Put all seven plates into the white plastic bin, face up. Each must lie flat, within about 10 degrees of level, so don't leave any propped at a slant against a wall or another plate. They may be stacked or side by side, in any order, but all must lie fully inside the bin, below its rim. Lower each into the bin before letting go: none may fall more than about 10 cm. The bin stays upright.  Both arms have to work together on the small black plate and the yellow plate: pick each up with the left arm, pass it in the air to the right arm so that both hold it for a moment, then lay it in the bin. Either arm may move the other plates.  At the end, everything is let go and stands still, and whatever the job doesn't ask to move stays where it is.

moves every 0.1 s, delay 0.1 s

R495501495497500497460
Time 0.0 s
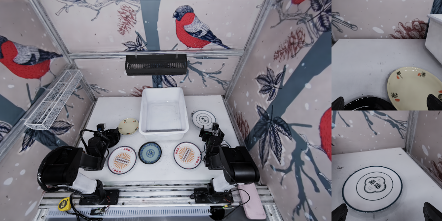C550 R570692368527519595596500473094 L407691372498522598600504501093

R489503489493500493460
R482504481489499488464
R479507473485499484483
R480514468481500481491
R481520465477501478500
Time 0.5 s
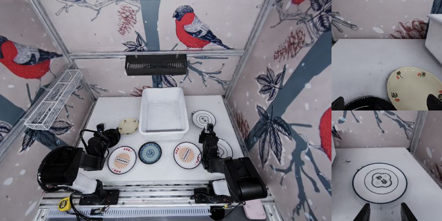C550 R561689363523522595597487479038 L407691372498522598600504501093

R484526463474501476500
R486527462474500475500
R488522462475499475500
R489517463477498475500
R490514463478497475500
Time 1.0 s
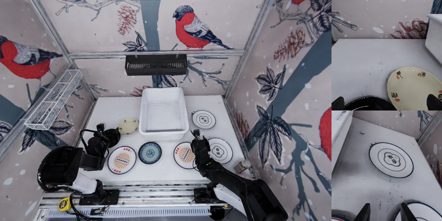C550 R550694351522538590592462493038 L407691372498522598600504501093

R492514462479497475500
R493513462480496475500
R495511461481495476500
R496510461483495476500
R497509461484494476500
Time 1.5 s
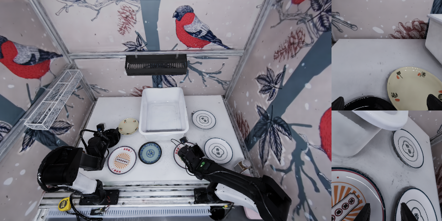C550 R539696338520552583578441519038 L407691372498522598600504501093

R497507461485493476500
R498505462486492477500
R497504462487492477500
R497505462488491477500
R497509463488491478500
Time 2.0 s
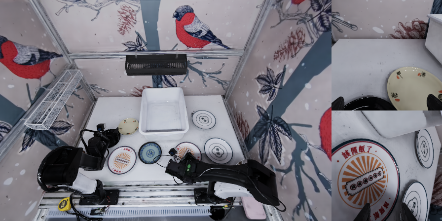C550 R530698324519562576556430544038 L407691372498522598600504501093

R500510467489492480500
R504509473491495482500
R505508480492496485500
R506508485494497487500
R507507488495497488500
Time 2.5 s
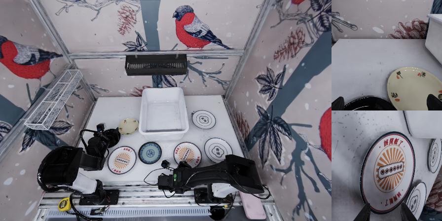C550 R523703313521568571536428559038 L407691372498522598600504501093

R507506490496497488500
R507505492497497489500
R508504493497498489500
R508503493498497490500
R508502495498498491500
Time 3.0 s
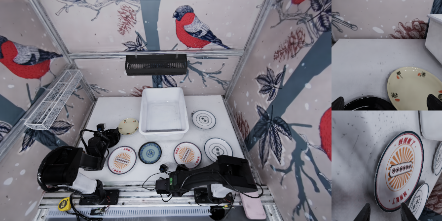C550 R522706310522569569530428563038 L407691372498522598600504501093

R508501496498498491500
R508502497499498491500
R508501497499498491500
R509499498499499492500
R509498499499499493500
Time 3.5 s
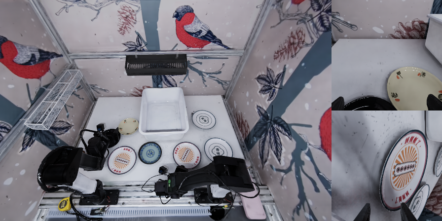C550 R522707309522570568527428564038 L407691372498522598600504501093

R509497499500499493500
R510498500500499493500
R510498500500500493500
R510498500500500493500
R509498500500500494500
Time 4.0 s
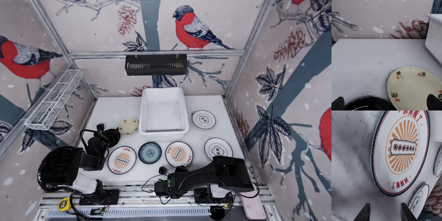C550 R522707309524569568525428565038 L407691372498522598600504501093

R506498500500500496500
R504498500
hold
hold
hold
